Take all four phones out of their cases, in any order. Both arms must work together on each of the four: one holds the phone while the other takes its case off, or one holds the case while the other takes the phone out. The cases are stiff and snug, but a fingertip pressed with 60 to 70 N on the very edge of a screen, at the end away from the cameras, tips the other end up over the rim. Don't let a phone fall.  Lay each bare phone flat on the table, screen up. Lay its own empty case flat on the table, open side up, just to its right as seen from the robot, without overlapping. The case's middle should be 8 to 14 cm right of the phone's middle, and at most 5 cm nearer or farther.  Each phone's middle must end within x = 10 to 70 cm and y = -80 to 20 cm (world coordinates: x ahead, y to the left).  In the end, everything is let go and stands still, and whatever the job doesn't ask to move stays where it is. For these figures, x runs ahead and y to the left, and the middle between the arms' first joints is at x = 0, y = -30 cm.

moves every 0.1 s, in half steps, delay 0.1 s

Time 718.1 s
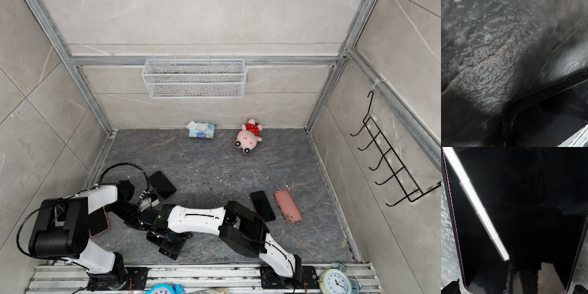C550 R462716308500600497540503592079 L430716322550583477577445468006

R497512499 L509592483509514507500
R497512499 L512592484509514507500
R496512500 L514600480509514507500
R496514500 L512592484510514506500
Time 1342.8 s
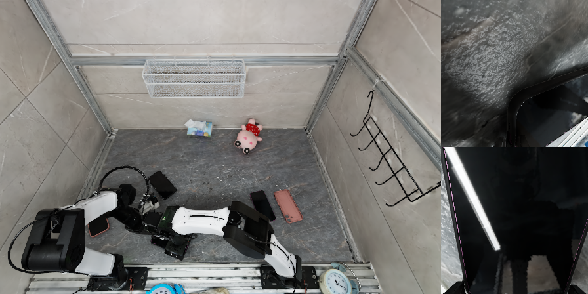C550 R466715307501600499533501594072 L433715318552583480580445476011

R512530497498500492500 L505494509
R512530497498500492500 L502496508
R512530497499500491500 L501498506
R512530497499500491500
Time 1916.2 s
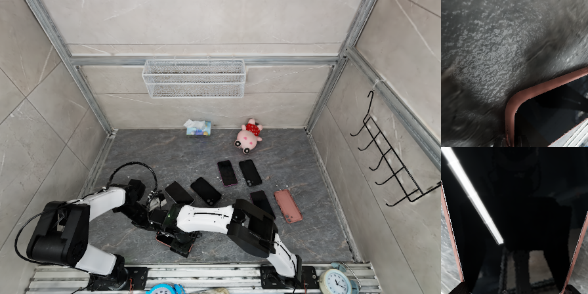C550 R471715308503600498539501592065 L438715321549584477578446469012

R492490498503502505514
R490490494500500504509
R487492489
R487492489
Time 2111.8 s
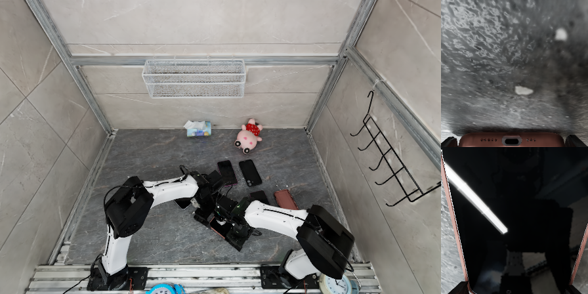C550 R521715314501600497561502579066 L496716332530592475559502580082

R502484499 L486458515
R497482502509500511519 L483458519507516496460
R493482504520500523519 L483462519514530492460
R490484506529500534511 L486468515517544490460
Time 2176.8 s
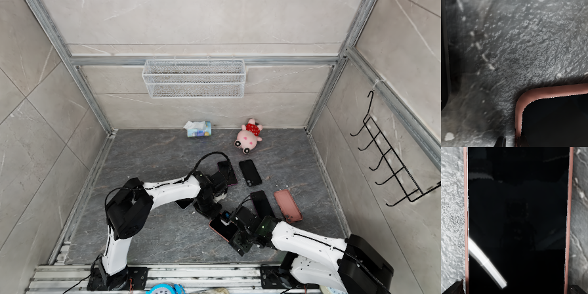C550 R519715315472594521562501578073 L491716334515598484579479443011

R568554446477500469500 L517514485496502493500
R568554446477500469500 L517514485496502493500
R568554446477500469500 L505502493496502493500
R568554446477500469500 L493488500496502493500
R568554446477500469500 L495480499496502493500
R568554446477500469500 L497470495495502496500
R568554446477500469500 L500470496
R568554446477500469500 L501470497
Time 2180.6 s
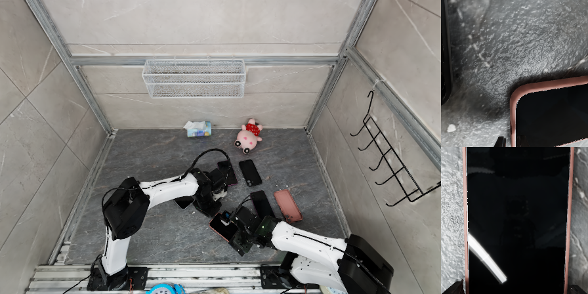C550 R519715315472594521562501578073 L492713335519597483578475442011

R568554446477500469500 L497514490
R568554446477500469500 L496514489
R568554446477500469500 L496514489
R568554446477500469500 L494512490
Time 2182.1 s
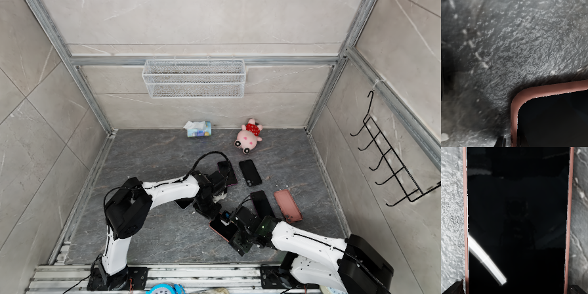C550 R519715315472594521562501578073 L492715334518597481578475443011

R568554446477502469500 L498516501
R568554446477500469500 L498514501
R568554446477500469500 L498514501
R568554446477500469500 L498514501
R568554446477500469500 L497514499
R568554446477500469500 L496514500
R568554446477500469500 L498514501
R568554446477500469500 L498514501
R568554446477500469500 L496514500
R568554446477500469500 L484526493498502508500
R568554446477500469500 L473540486495502515500
R568554446477500469500 L473538486495502515500
R568554446477500469500 L463548480492502518500
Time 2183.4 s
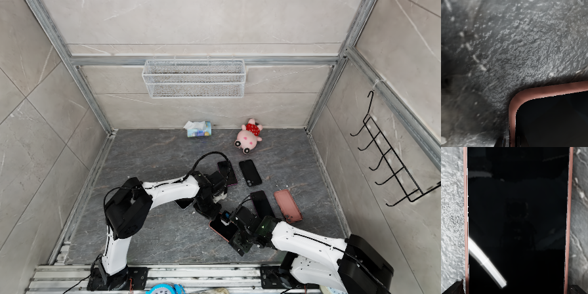C550 R519715315472594521562501578073 L492716334519596481578474443011

R568554446477500469500 L455556475490502522500
R568554446477500469500 L449562472489502525500
R568554446477500469500 L449562472490502527500
R568554446477500469500 L445566470489502529500
R568554446477500469500 L444570468488502530500
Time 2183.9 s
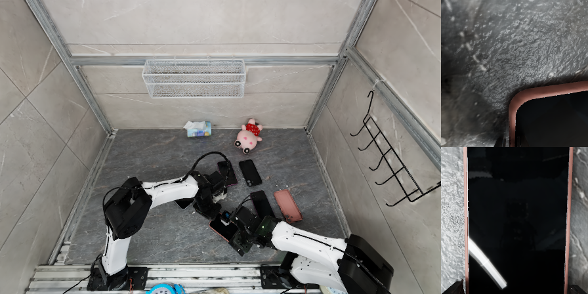C550 R519715315472594521562501578073 L492716334520596481578473444011

R568554446477500469500 L440574465487502533500
R568554446477500469500 L437578463485502534500
R568554446477500469500 L433582460484504537500
R568554446477500469500 L430584460485504539500
R568554446477500469500 L431582461484504537500
R568554446477500469500 L431582461484504537500
R568554446477500469500 L433582460484504537500
R568554446477500469500 L431580461484504537500
R568554446477500469500 L431580461484504537500
R568554446477500469500 L431580461484504537500
R568554446477500469500 L434582462484504537500
R568554446477500469500 L433582460484504537500
R568554446477500469500 L433580460484504537489
R568554446477500469500 L434580462484504537489
R568554446477500469500 L429582465488502539500
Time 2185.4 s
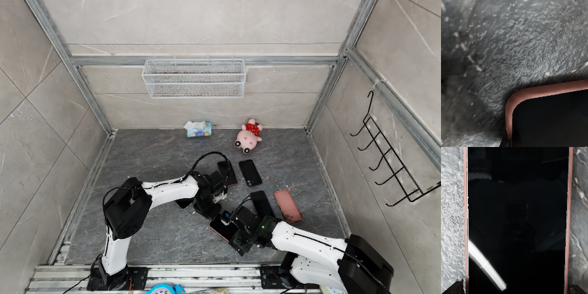C550 R519715315472594521562501578073 L492716333520596481578473443001

R568554446477500469500 L431584461485502539500
R568554446477500469500 L431582461485502539500
R568554446477500469500 L431582461485502539500
R568554446477500469500 L432582463485502539500
R568554446477500469500 L431582461485502539500
R568554446477500469500 L432582463485502539500
R568554446477500469500 L432582463485502539500
R568554446477500469500 L432582463485502539500
R568554446477500469500 L431584461485502539500
R568554446477500469500 L431584461485502539500
R568554446477500469500 L431582461485502539500
R568554446477500469500 L432582463485502539500
R568554446477500469500 L431582461485502539500
R568554446477500469500 L431582461485502539500
R568554446477500469500 L431582461485502539500
R568554446477500469500 L432582463485502539500
R568554446477500469500 L431582461485502539500
R568554446477500469500 L431582461485502539500
R568554446477500469500 L432582463485502539500
R568554446477500469500 L432582463485502539500
R568554446477500469500 L431582461485502539500
R568554446477500469500 L446564471489502529500
R568554446477500469500 L462544483493500520500
R568554446477500469500 L476526491496500514500
R568554446477500469500 L489510497500500507500
R568554446477500469500 L486500499500500507500
R568554446477500469500 L479490500498500508500
R568554446477500469500 L478480501496500500514
R568554446477500469500 L479470503492500491512
R568554446477500469500 L481472499492500491509
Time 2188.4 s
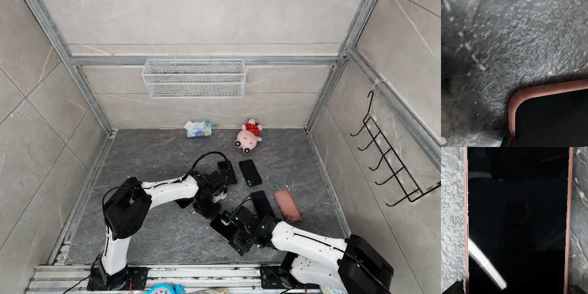C550 R519715315472594521562501578073 L492716334520596480578472443008

R568554446477500469500 L487470498496502493500
R568554446477500469500 L493470500
R568554446477500469500 L494470501
R568554446477500469500 L494470501
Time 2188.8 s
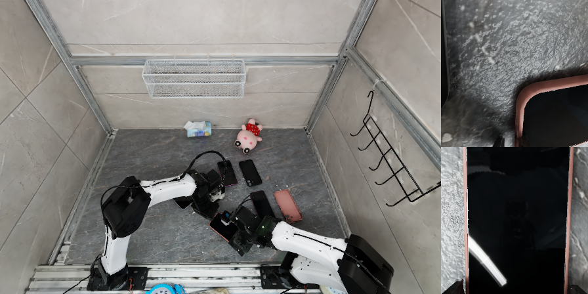C550 R519715315472594521562501578073 L490716333522595477578469445013

R568554446477500469500 L494470501
R568554446477500469500 L497472502
R568554446477500469500 L500478504
R568554446477500469500 L501488506
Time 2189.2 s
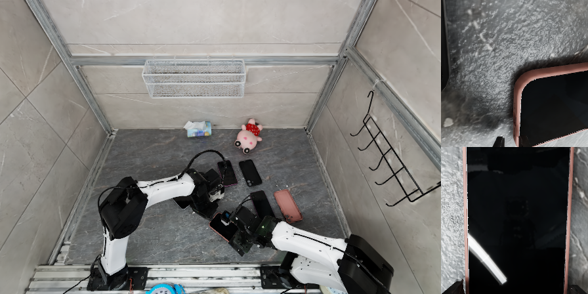C550 R519715315472594521562501578073 L489713333522595477577468444013

R568554446477500469500 L504496507
R568554446477500469500 L503498505
R568554446477500469500 L505500504
R568554446477500469500 L505500504
R568554446477500469500 L505498504
R568554446477500469500 L504500502
R568554446477500469500
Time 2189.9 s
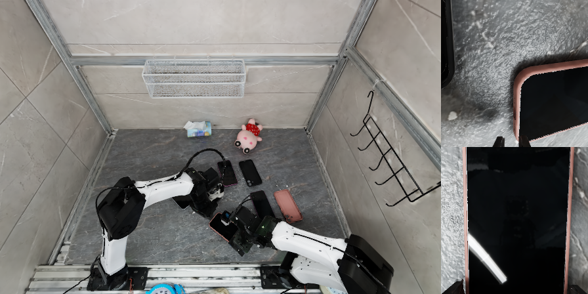C550 R519715315472594521562501578073 L489712333523595478576468444013

R568554446477500469500
R568554446477500469500
R568554446477500469500 L498502501494500494500
R568554446477500469500 L497502502491500489500
R568554446477500469500 L494504501487500486500
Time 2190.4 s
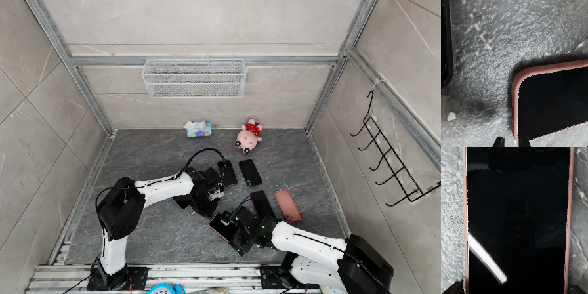C550 R519715315472594521562501578073 L489711334525594476576466445013

R568554446477500469500 L495506499485500483500
R568554446477500469500 L493508492485502483500
R568554446477500469500 L493512488484502481500
R568554446477500469500 L496512489487504486500
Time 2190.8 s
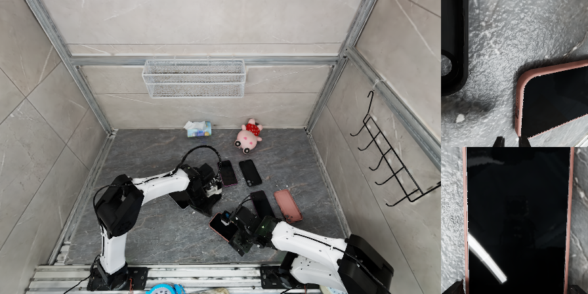C550 R519715315472594521562501578073 L488711335532590472574458448013

R568554446477500469500 L498508489492504491500
R568554446477500469500 L501508490495504496500
R568554446477500469500 L500510488
R568554446477500469500 L498510489
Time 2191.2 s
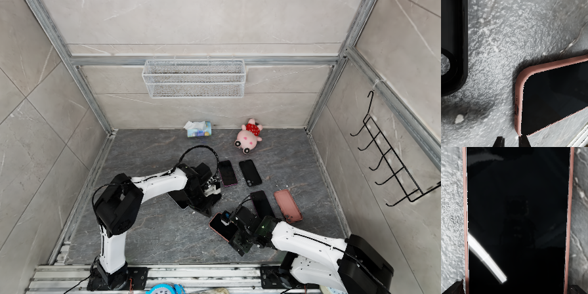C550 R519715315472594521562501578073 L488711335536588469572453449013

R568554446477500469500 L498510489
R568554446477500469500 L499510491
R568554446477500469500 L498510492
R568554446477500469500 L499508494
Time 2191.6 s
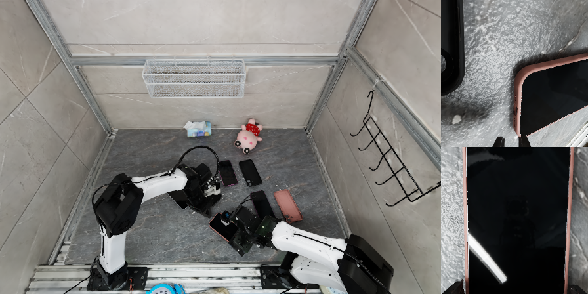C550 R519715315472594521562501578073 L488711335536588468571452449013

R568554446477500469500 L498508497
R568554446477500469500 L499504498
R568554446477500469500
R568554446477500469500
R568554446477500469500
R568554446477500469500
R568554446477500469500
R568554446477500469500
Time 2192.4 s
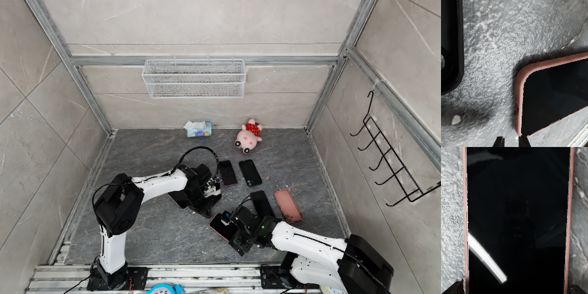C550 R519715315472594521562501578073 L488712334536588468571452449013

R568554446477500469500
R568554446477500469500
R568554446477500469500
R557542455480500474500
R544532465486500480500
R533522474489500485500
R524514481491500489500
R515508489495500491500
R504498495498498497500
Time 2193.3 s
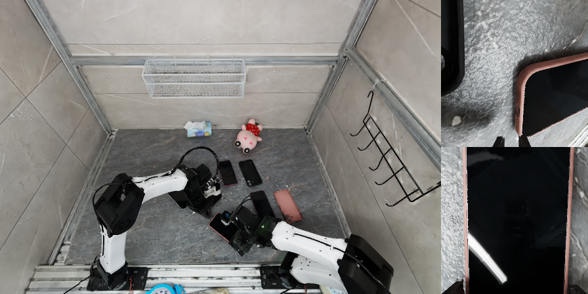C550 R519715315472594521562501578073 L488712334536588468571452449013

R504488495
R502476496
R502478496
R504488495
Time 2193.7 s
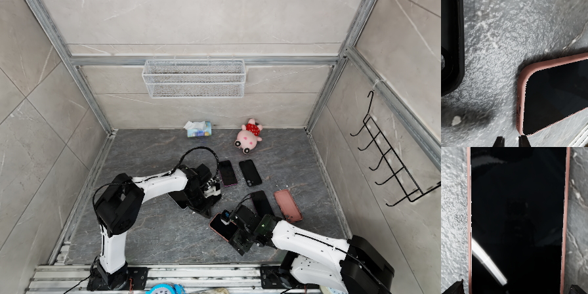C550 R519711316472593521562501579073 L488712334536588468571452449013

R509502492497500495500
R509506492497500495500
R506504494
R504504495
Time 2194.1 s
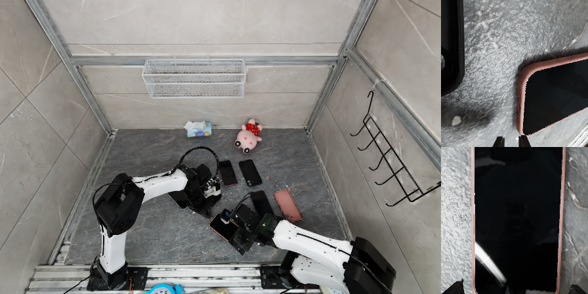C550 R519711315473594521562501579073 L488712334536588468571452449013

R504504495
R503502498
hold
R502502499499500498460
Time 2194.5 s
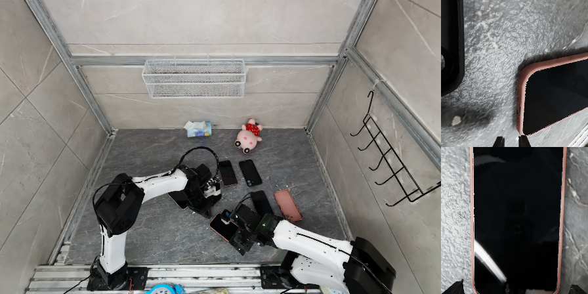C550 R520711315473594520562501579073 L488712334536588468571452449013

R502504499500500500460
R498504492496500498460
R495504487494500494466
R492504482493500492475
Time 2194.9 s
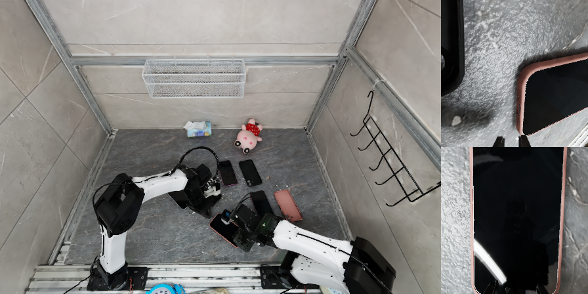C550 R520711314474595520561501579015 L488712334536588468571452449013

R490502483493502492500
R491500484493502492500
R495502487493504492500
R499504491490504487500
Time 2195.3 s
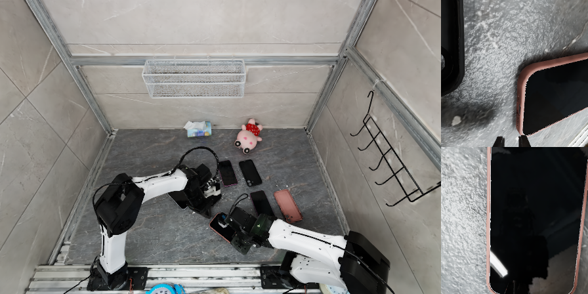C550 R518712312477596516560501580000 L488712334536588468571452449013

R501506495486504480500
R502504496488504484500
R504504495491502489500
R509502492494502494500
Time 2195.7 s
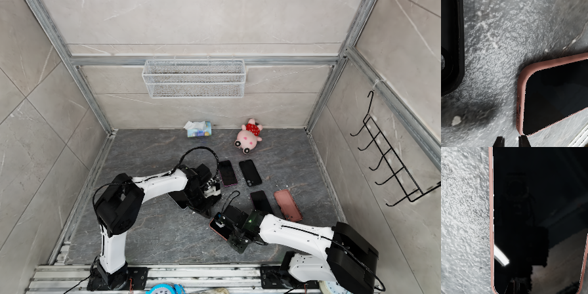C550 R517712311485598512561500579000 L488712334536588468571452449013

R508502493
R504502495
R502502496
hold
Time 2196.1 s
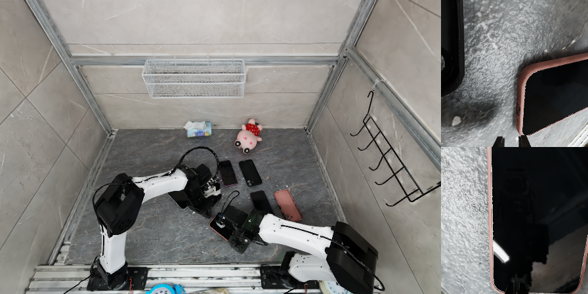C550 R518712311486598511561500579000 L488712334536588468571452449013

hold
hold
hold
hold
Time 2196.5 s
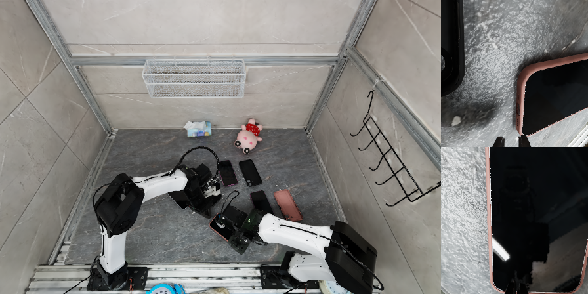C550 R518712311487599510562500579000 L488712334536588468571452449013

R500506500
R500512500
R500514500
R498518501
R500522500
R503524498
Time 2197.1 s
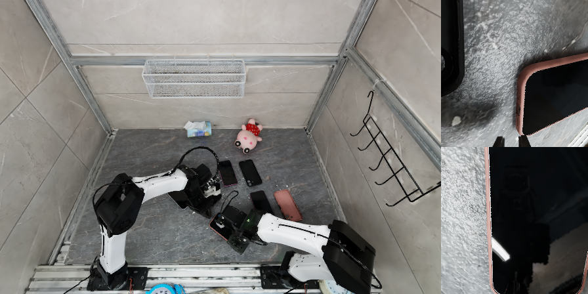C550 R518713311487599510562500579000 L488712334536588468571452449013

R505526497
R503520498
R502516496
R502512496
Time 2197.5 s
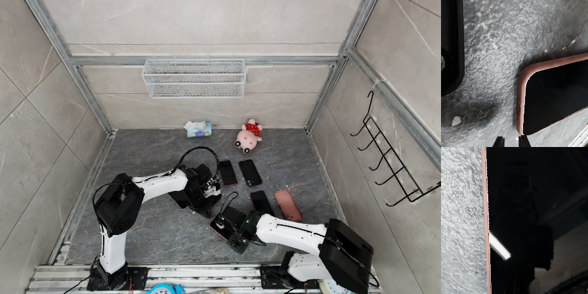C550 R518715311487599510562500579000 L488712334536588468571452449013

R505512497
R507514496
R507512496
R506512494
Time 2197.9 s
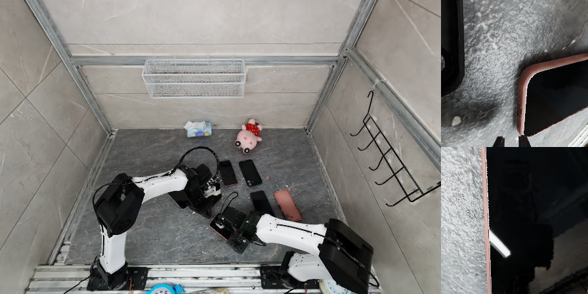C550 R517715311486599510562500579000 L488712334536588468571452449013

R505512497
R505512497
R528520484494500490500
R548530472489500481500
R548528472489500481500
R564536463485500474500
R576540456482500469500
R585544451482500464500
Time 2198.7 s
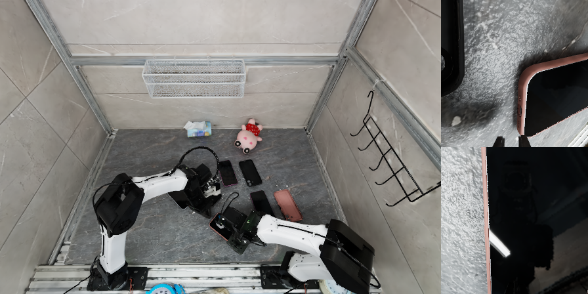C550 R517715311486598511562500579000 L488712334536588468571452449013

R585544451479500464500
R592546446477500460500
R595544444476500459500
R602548440475498457500
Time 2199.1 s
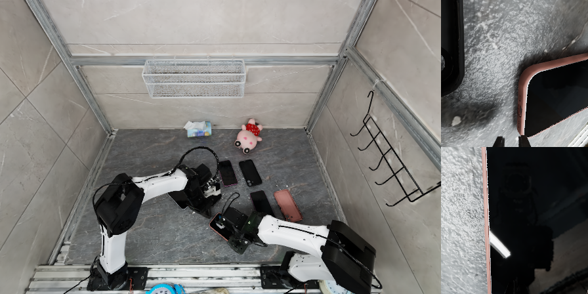C550 R518715311485598511562501579000 L488712334536588468571452449013

R604546439474500455500
R609548436473500453500
R612550434472500452500
R617552431471500450500
R617552431471500450500
R617552431471500450500
R617552431471500450500
R617552431471500450500
R617552431471500450500
R617552431471500450500
R617552431471500450500
R617552431471500450500
R617552431471500450500
R617552431471500450500
R617552431471500450500
R617552431471500450500
R617552431471500450500
R500500500500500500500
hold
R507504496
R512508493496500493500
R514506492496500493500
R514504492496500493500
R515504494496500493500
R527510487493500488500
R537514481491500484500
R546518475491500480500
R544518476491500480500
R549520473488500479500
R555522470487500478500
R557524467485500474500
R563526465484500472500
R568528462483500471500
R574530459482500469500
R574530459482500469500
R574530459482500469500
R574530459482500469500
R574530459482500469500
R574530459482500469500
R574530459484500468500
R574530459484500468500
R574530459484500468500
R574530459484500468500
R582536454480500465500
R586538450478500462500
R592542446477500460500
R592542446477500460500
R595542444477500460500
R598542442476500459500
R602544440475500457500
R605546438474500455500
R605544438474500455500
R605544438474500455500
R605544438474500455500
R605544438474500455500
R605544438474500455500
R605544438474500455500
R605544438474500455500
R605544438474500455500
R605544438474500455500
R607548437474500455500
R609552434473500453500
R613554432472500452500
R615558431472500452500
R615558431472500452500
R615558431472500452500
R616558432472500452500
R616558432472502452500
R615558431472500452500
R615558431472500452500
R615558431472500452500
R616558432472500452500
R616558432472500452500
R616558430471500450500
R615558431472500452500
R615558431472500452500
R616558432472500452500
R615558431472500452500
R615558431472500452500
R616558430471500450500
R617558431471500450500
R616558432472500452500
R615558431472500452500
R615558431472500452500
R616558430471500450500
R500500500500500500500
hold
R505502497
R512508493496500493500
R514506492496500493500
R514504492496500493500
R515504494496500493500
R521502488495500491500
R525500483495500491500
R527498479494500490500
R528498481494500490500
R523504484495500491500
R516510488497500495500
R513514490
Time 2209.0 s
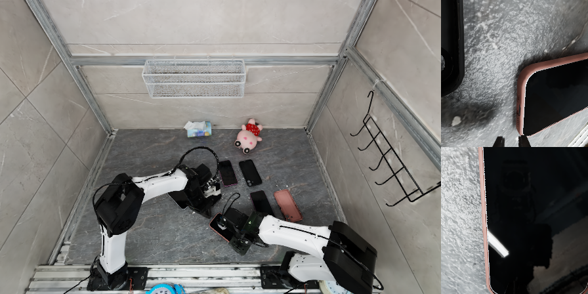C550 R520715310487599510562500578000 L488712334536588468571452449013

R513518490
R513516490
R513516490497498495500
R513516490497498495500
